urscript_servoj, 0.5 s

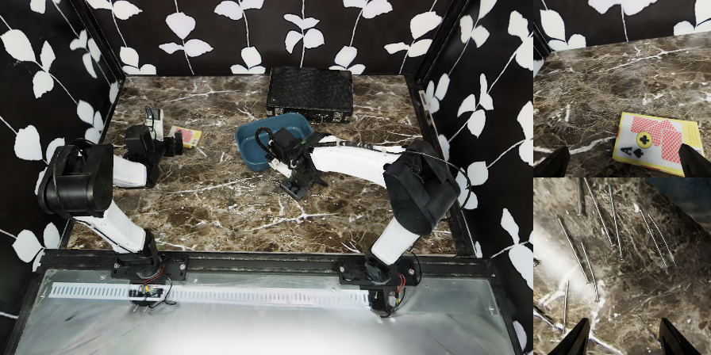R joints 47 93 59 -49 9 -6, 227 -101 57, 20 0 -98, 77 -62 16, 57. L joints 4 92 25 45 1 9, 403 324 81, 92 4 -40, -1 -99 -12, 95. Camera -193 -35 842, 50 3 -87, 3 -100 -2
servoj([0.8130, 1.6152, 1.0291, -0.8590, 0.1593, -0.1129]) # right
rq_move(101) # right
servoj([0.0684, 1.6063, 0.4383, 0.7780, 0.0183, 0.1560]) # left
rq_move(0) # left

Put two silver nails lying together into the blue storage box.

servoj([0.9706, 1.7257, 1.1534, -1.0410, 0.0107, -0.0946]) # right
rq_move(103) # right
